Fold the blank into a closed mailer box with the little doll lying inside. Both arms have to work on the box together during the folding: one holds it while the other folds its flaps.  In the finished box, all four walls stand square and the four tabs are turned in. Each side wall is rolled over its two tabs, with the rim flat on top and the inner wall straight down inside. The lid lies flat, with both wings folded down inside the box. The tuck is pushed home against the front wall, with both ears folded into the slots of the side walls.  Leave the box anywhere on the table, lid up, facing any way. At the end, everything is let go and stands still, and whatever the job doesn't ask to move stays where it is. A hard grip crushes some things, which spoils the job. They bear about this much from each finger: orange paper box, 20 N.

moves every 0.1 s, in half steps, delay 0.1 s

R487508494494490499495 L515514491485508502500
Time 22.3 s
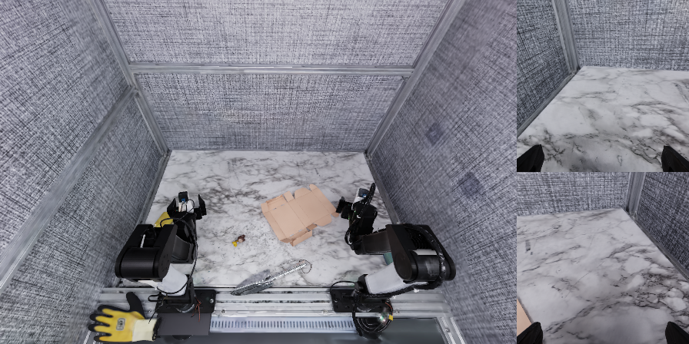C550 R602699372529533590596495471093 L425690368473514595596509525093

R473514486488480500495 L529526482471516506500
R462512476486472499492 L542538472459522509500
R457506468486466499495 L549558465448526511500
R456504463487464498492 L553576460441528511494
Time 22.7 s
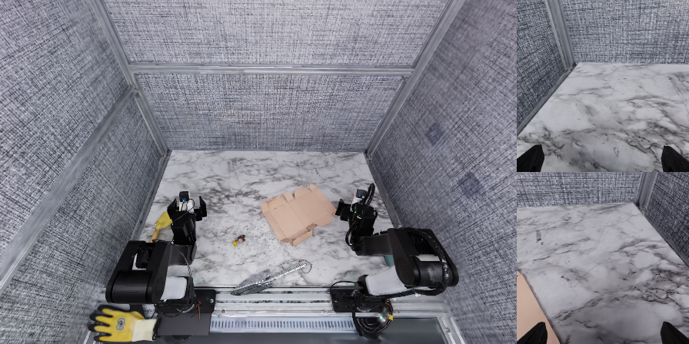C550 R599700370521536591598494480085 L427690366478520595597512520093

R454508460486464499494 L552576459439528512494
R452514459483462499492 L553554460445530513493
R449514459483462499495 L554536462451530512500
R450514458483462499492 L554528462453530512500
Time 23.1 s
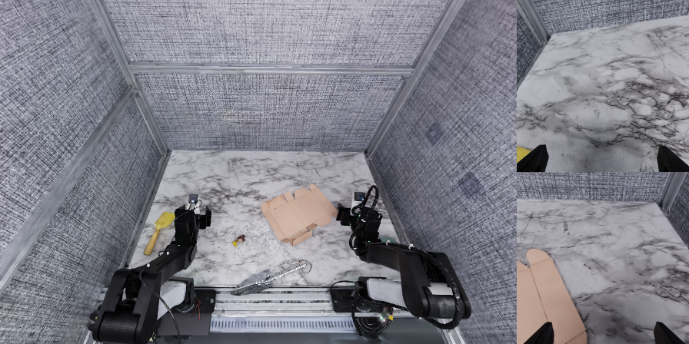C550 R594698366507539592600493495075 L435697361489541590598519503086

R451518455481462500494 L553526460455530511500
R451518455481462500492 L552526459455530511495
R451516455481462500495 L550520460455530511495
R449514456484462501492 L550516460457530510495
